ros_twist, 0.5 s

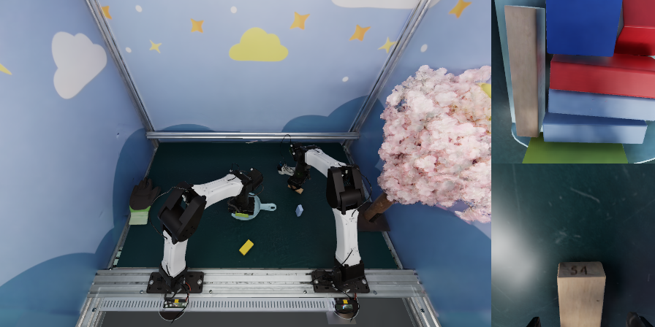R 423 -210 27, 1 -1 -100, 80 -60 2, 50. L 262 62 54, 1 -1 -100, -13 -99 1, 59. Camera -135 56 869, 64 -1 -77, 0 -100 1

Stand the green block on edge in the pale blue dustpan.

right_twist: {linear: {x: -0.002, y: 0.000, z: 0.000}, angular: {x: 0.00, y: 0.00, z: 0.00}}
right_gripper: {position: 0.051}
left_twist: {linear: {x: 0.001, y: 0.000, z: -0.014}, angular: {x: 0.00, y: 0.00, z: 0.00}}
left_gripper: {position: 0.048}
